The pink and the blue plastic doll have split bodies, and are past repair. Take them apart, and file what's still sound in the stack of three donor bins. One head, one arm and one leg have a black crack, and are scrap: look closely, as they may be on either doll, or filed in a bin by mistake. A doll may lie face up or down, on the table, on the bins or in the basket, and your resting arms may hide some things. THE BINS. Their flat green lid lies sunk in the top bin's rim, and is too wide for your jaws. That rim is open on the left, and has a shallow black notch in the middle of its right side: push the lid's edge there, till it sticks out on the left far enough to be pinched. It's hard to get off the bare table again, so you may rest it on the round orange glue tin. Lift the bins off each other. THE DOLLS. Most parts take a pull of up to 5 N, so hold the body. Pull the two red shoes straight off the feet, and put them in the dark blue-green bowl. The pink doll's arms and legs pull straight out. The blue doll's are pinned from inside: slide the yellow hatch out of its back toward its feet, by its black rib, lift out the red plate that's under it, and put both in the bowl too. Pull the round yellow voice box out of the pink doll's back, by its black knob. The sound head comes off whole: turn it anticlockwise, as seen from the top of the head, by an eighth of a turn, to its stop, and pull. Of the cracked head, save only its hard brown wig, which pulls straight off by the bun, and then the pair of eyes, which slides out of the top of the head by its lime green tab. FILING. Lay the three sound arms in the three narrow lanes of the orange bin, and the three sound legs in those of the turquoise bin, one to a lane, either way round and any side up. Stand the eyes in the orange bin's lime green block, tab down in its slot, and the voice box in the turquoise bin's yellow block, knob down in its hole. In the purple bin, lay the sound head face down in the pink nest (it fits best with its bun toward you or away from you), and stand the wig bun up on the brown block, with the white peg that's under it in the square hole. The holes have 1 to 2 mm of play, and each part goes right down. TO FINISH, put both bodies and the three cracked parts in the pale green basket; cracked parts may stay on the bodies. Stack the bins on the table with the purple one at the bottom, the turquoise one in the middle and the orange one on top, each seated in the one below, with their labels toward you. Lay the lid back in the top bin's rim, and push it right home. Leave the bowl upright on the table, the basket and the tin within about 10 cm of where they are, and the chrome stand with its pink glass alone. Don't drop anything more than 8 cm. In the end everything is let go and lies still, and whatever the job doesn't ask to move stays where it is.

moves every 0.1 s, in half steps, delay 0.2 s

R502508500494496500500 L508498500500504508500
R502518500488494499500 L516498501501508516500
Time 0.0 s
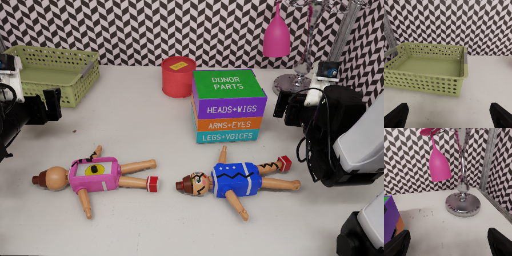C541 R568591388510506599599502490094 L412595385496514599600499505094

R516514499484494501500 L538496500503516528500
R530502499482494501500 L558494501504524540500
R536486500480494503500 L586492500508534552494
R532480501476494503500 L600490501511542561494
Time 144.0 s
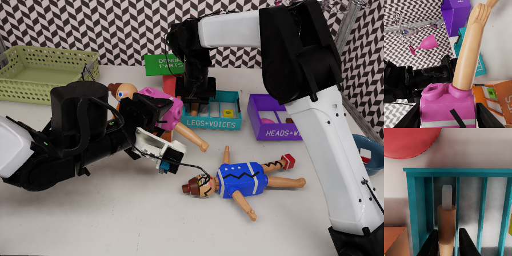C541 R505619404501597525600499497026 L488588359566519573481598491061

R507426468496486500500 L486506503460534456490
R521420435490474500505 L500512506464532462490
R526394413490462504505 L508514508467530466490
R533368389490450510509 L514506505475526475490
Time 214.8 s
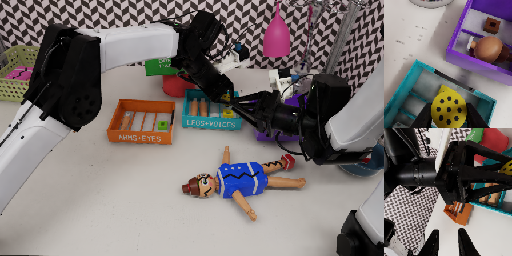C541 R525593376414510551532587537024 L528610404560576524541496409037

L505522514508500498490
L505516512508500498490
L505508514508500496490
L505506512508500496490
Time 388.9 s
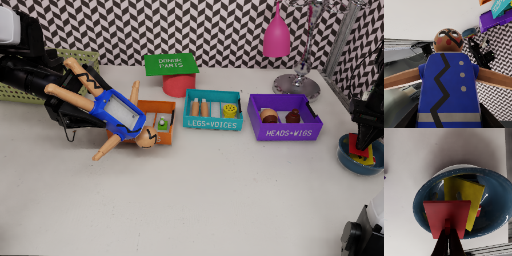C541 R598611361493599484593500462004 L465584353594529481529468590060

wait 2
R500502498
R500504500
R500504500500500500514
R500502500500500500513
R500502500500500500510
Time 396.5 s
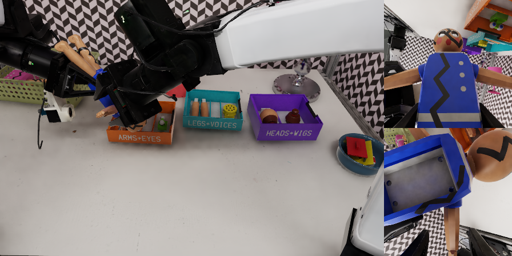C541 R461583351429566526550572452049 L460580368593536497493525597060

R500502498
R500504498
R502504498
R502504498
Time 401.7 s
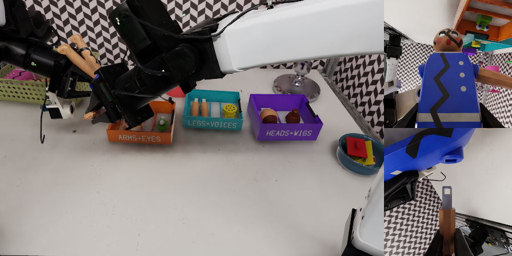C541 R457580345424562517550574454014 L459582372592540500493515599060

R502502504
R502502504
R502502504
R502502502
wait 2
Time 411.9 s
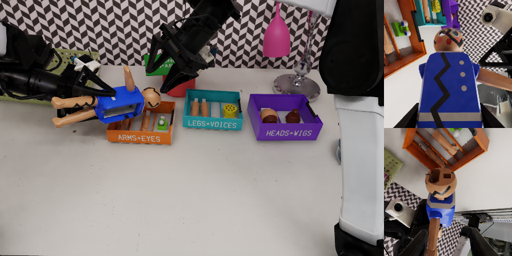C541 R482578372437577491557537426051 L464591365595532500531407483060

R515458483506502506500 L523508525520498507490
R515460481504500504500 L513500527520496505490
R517460479 L505498526518496505490
R515464483 L501498524518496505490
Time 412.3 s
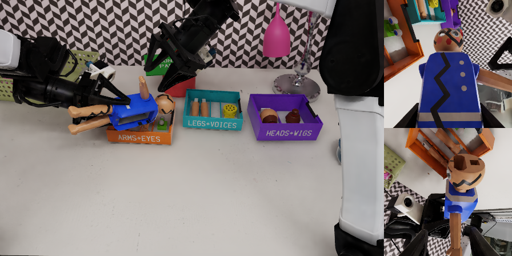C541 R482578372436576492556539426051 L468593365595532500531407481060

R513474485 L501498522518496507490
R509490488 L501498520518498507490
R504506494 L501498520516498507490
R502512498 L501498516516498505490
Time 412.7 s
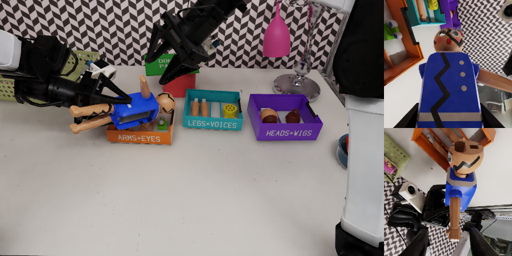C541 R483571370434575494555542428051 L469594366595533501532407480060

R502510500 L501496514514498503490
R500508502 L502494510510500500490
R498506502 L500498506
R498506502
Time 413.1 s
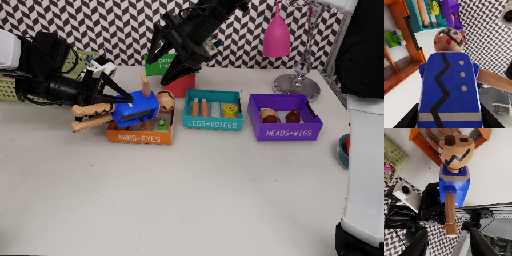C541 R484572369435575493555541427051 L469593368594534504534410474060

R498504504
R500504504
R498504504
R498504502
R498504502
R498504504
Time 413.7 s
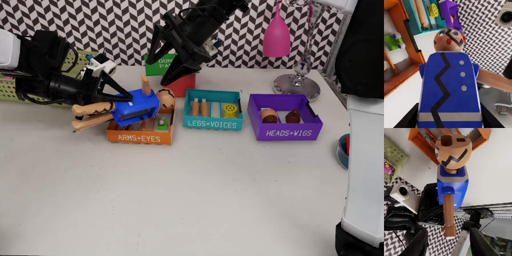C541 R484572369435575493555541427051 L469593368594534504534410473060

R500504504
R498504502
hold
hold
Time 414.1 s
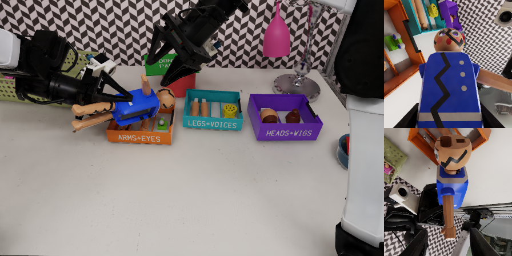C541 R483573369435576492555540427051 L469593368594534504534410473060

hold
hold
hold
hold
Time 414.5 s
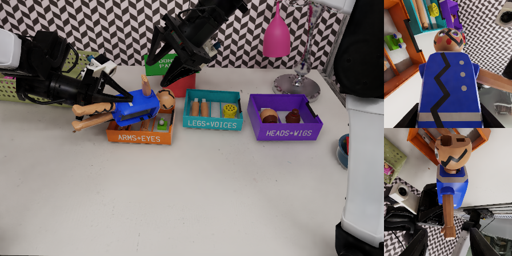C541 R483573370435576492555540427051 L469593368594534503534410474060

R496506506504502508500
R492514510507506514500
R484522505505506512500
R476506501507504512500
R468484505511504513500
R468486501510502510500
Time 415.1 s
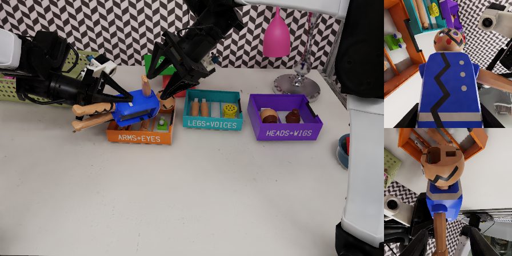C541 R482581370434575492554540426051 L469593368594534503534410474060

R470496493506502508500
R476504493502502504500
R482506495
R486502497
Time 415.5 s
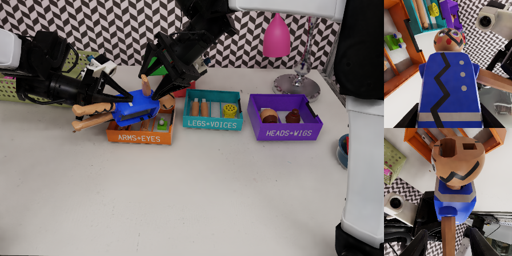C541 R478582370432573494553544427051 L469593368594534503534410474060

R492504498
R496506498
R500506498
hold
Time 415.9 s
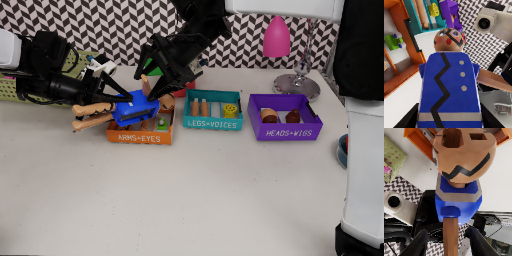C541 R476582370431572494553545428051 L469593368594534503534410474060

hold
hold
hold
R500494500
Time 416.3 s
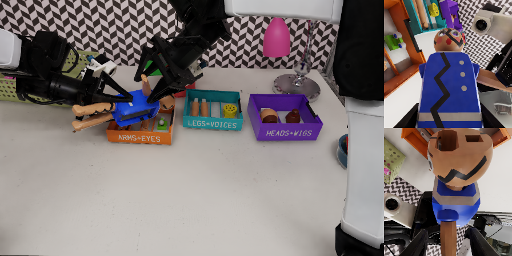C541 R476583369431572494552544427051 L469593368594534503534410474060

R500494502
R502492500
R500494500
R500494498
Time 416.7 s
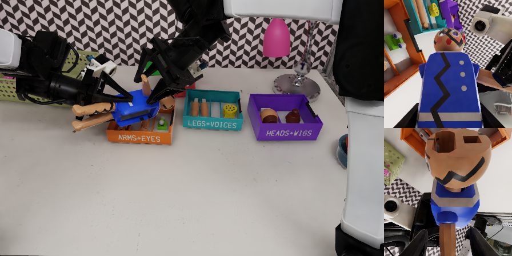C541 R476583370431573495552544426051 L469593368594534503534410474060

R502494496
R502494496
R502494496
R500492496502500502460
R500490496502500502460
R500492498502500502468
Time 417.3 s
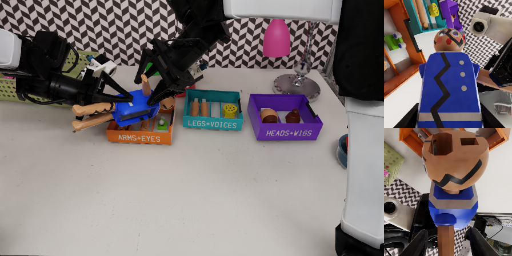C541 R476584369432573495552543426032 L469593368594534503534410474060

R502494496500500500484
R502496496500498500485
R502496498500498500485
R502496498
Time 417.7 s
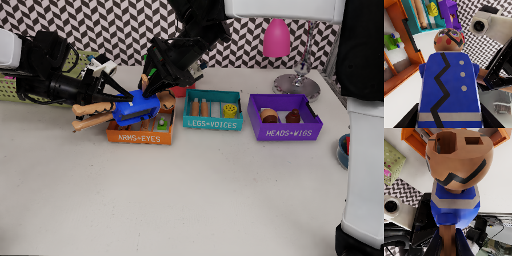C541 R476583369431573495552544427016 L469593368594534503533409474060

R500496498
R500498496
R502498498
R500498498
R500498498
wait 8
R496494498 L498504502500498504490
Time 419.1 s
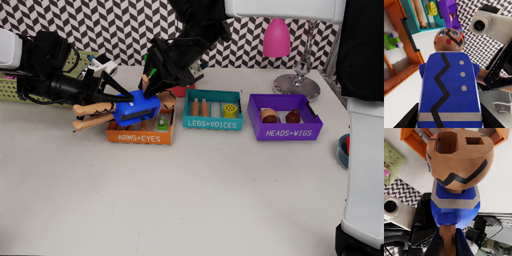C541 R476583369432573495552544427016 L469593368594534502533409474060

R496492496500498504490 L496510504500496506490
R494488494500498506490 L494516504498494510490
R490484492500496508490 L490522506497492512490
R488478489500496510490 L488526507497492514490
R487474485499494512490 L486532509495490518490
R487470485499494514490 L483536511495488520490
R485466481497492516490 L481542511493488522490
R483464481499492516490 L481544511493486522490
R483462481499492516490 L481544511493488522490
R487474487499494512490 L488530503495492512490
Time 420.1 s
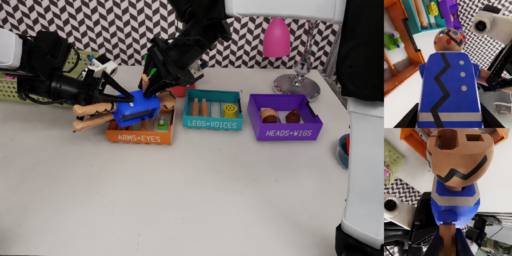C541 R476581368430571494552545427016 L468595369592538505538411476060

R488490497500498506490 L492520498496496506490
R492500504 L494514496
R494502506 L496512494
R494502506 L496512494
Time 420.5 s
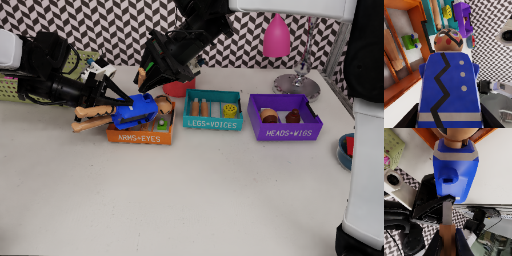C541 R475578366427568491552546428016 L467597370590542507543412478060

R494502506 L496512494
R494502508 L498508496
R496502508 L498504498
R496502506
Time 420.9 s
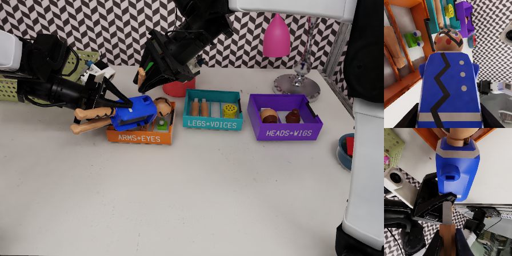C541 R475578366427568491552547429016 L467599369590543507543412479060

R498504504
R498506504
R500506502
R500506500
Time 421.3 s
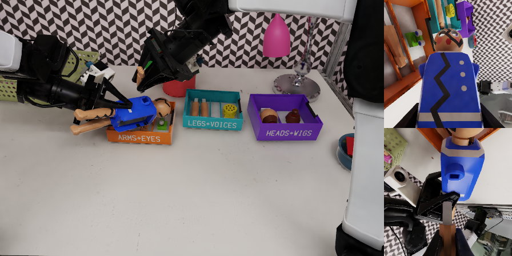C541 R474577366426567492551548429016 L467599369590543507543412479060

R500506500
R500506500
R502506500
R502506502
R502506502
R502506502
R502506502
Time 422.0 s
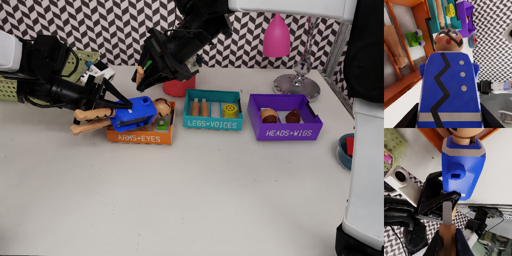C541 R474577366426567492551548429016 L467599369590543507543412479060

R502506500
R502506502
R502506500
R502504500
R502504500
R502504500 L496498494498502500490
R500506500 L491498486496504502490
R502506502 L473490487496502500490
R504508502500500496490 L458480492496498500490
R508514504506498490490 L429464513500488498490
R510518508513498487490 L411448530504480496490
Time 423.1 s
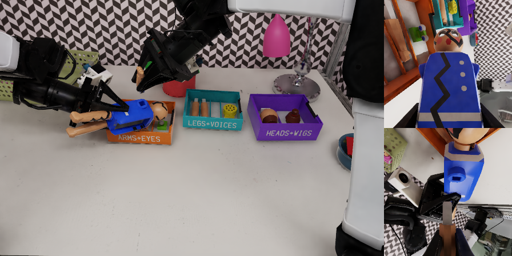C541 R474578367427568492551547428016 L463600368589545506545413482060

R509526518525492475490 L388444549508468496490
R505530528536488468490 L377444559510460496490
R498540538548482456490 L387458555510460496490
R498548544556478447490 L402466552510460496490
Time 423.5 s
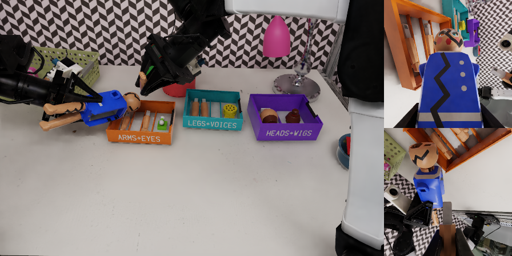C541 R475582369434575497557547433016 L444598375586546523549413490060

R498556552563476441490 L432482541510470496490
R499558556567474435490 L455500530506478496490
R501556560569476433490 L479506515504486496490
R501552564571476431490 L494508508502492496490
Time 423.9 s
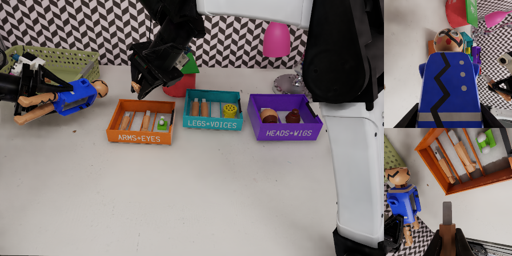C541 R471590375454588512575546453016 L429598381580545540550413498060

R499548566571476433490 L500502506
R497544568573476433490 L500494508
R495542566569478437490 L500490508
R491538564567478441490 L500490508
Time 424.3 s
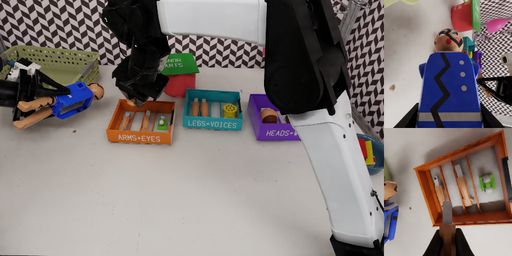C541 R469602382480591535593530477016 L429600381579544542549413499060

R491528556558482451490 L500492506
R492520548550484458490 L500492506
R498508538537490470490 L500492504
R501504528527494477490 L500492504
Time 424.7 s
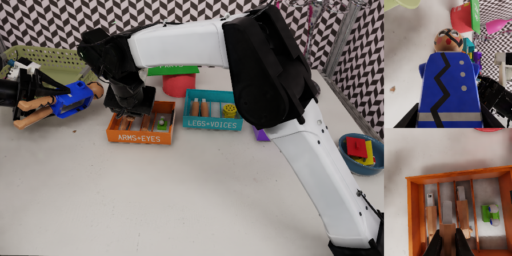C541 R467611387497583556599508494016 L428600382579544543549413499060

R505498520519498485490 L502492502
R505496514514498491490 L502494502
R504494510510500494490 L500494502
R504494506508500494490 L502494500
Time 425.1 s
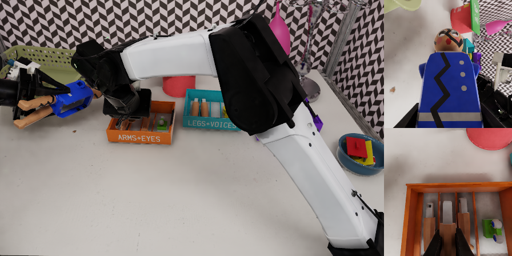C541 R467612390501578563600501497016 L428600382579544543548413500060

R504496504506500494490 L502494500
R504496504506500494490 L502494500
R504498502504500496490 L502494500
L500496500
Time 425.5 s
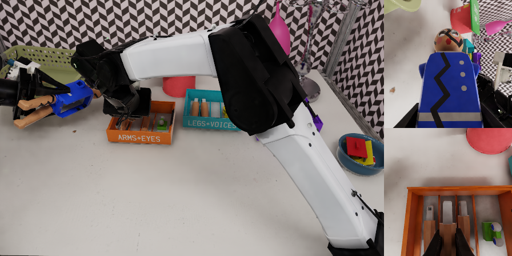C541 R467612391502577564600500497016 L428600382579543543548412499060

L500496500
L500496500
hold
hold
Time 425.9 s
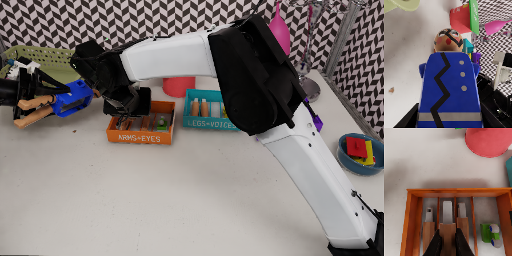C541 R467612391502576565600499497016 L428599382579543543548412499060

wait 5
R492504500502500502490
R486512499
R488524497
R494538500
R500546500
R504546502
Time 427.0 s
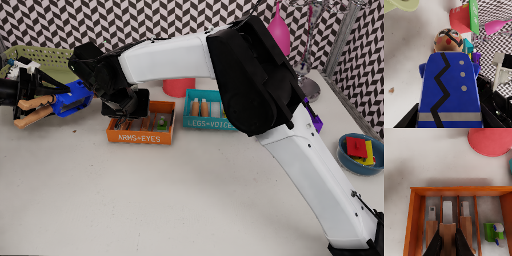C541 R465613390501575566600500498016 L428599382579543543548412499060

R502536502500500498490
R502526504
R500516506
R500512504
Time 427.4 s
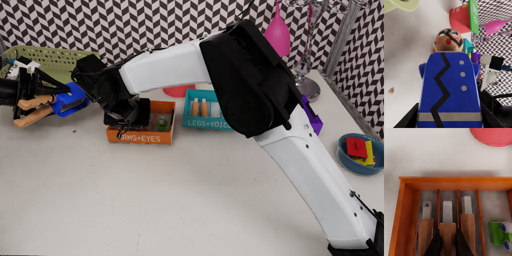C541 R466619390502576565600499498016 L428599382580543543548412499060

R500510504
R502510504
R502510504
R502510504
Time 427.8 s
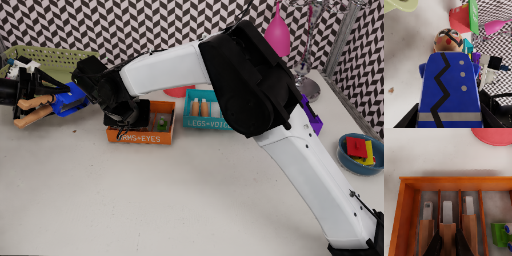C541 R466619390501575566600500498016 L428599382579543543548412499060

R502510502498502498514
R502506502500502498508
R502500504500502500506
hold
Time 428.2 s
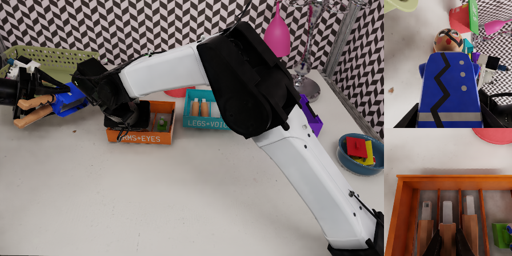C541 R466620390502575566600499498026 L428599382579543543548412499060

hold
hold
hold
hold
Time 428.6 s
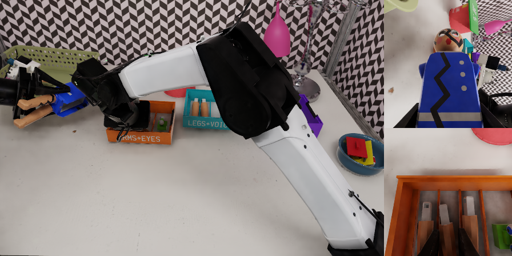C541 R466620390502575566600499498024 L428599382579543543548412499060

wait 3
R502498496
R502494496
R504484494498500498500 L500500498498500500490
R508472494 L502502498496500500490
R508458494496500498500 L504496492488498497490
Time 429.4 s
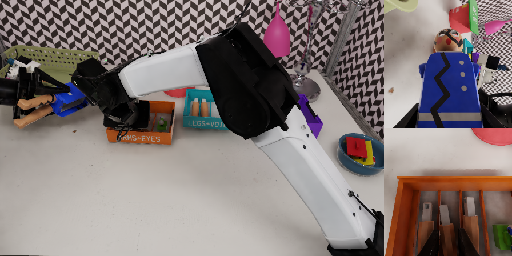C541 R466620390502575566600498498024 L428599382579543543548412499060

R504442496498500498500 L507492486480496495490
R500420498500498500500 L515476477464492490490
R498406496500496502500 L525464469451488486490
R494384496504488504500 L540454460433484481490
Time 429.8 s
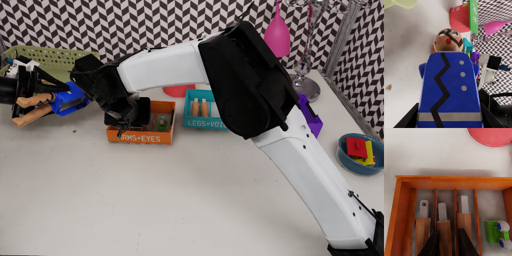C541 R467616390505577564600495498024 L429597381580544541546411504060

R488360495508482508500 L554454450421482478490
R482320489515466515500 L565460443407480476490
R477282481521454523500 L565468439399478475490
R480274463527440527504 L563476441395476475490
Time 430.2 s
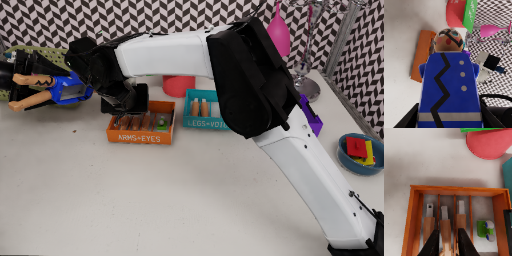C541 R466606390503576565600494504024 L436585376583545534535412531060

R482290449531428527500 L561482441393476477490
R485336435533418524505 L561488441395476477490
R477368431535410524500 L563488443395478477490
R475392425537406524500 L563494445399478475490
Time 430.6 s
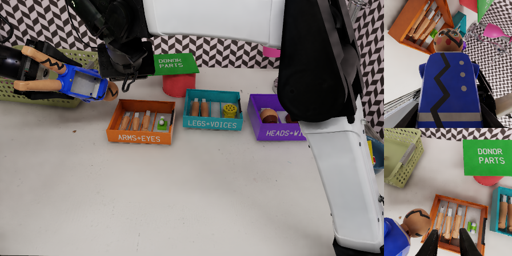C541 R467577384477569569595501531028 L446579369586546521521430568060

R473396425541402528500 L562496449401478473490
R475400423543402532505 L560510451411482474490
R479402425545402534505 L558526449415484476490
R481410423547402534500 L548554452427488481490
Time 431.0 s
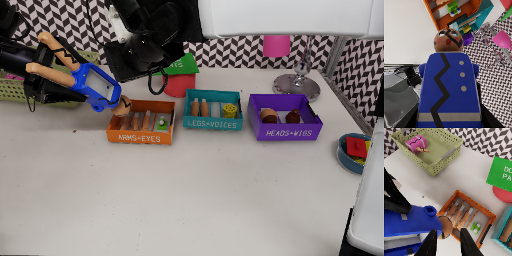C541 R467572371445561557573501569031 L455576363590543511507460591060

R480418415548402536500 L538568458437490485490
R480430411546402536500 L523564469454494490490
R482438411546404536500 L515552479466496494490
R478446417545410534505 L511532488478498495490
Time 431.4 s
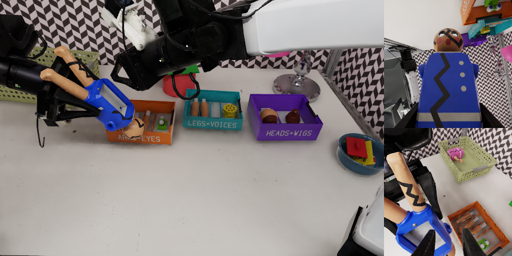C541 R467570362421549536539496592033 L460583356592538504501487599060

R478454421543416534505 L511528488480500497490
R467464430537430530500 L509526484480500497490
R459484442529442523500 L509526482480500497490
R462496456519458517500 L509528482480500497490
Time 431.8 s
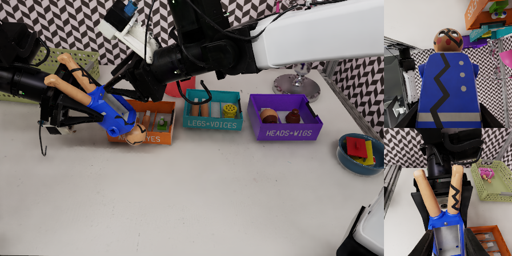C541 R464568353408537510504485599037 L461584357593537505499488599060

R468490464515470515500 L509526482480502499490
R477466471515478517500 L507522486482502499490
R483452475515484519500 L504514492488500499490
R489450481513486519500 L500512494490500500490
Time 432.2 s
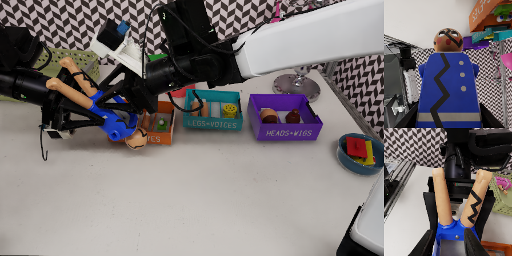C541 R460575351407537499492483598037 L462586355593537503500492600060

R491452484511488519500 L500506494
R493454484511488517500
R493456484511488517500
R495462486509490512500
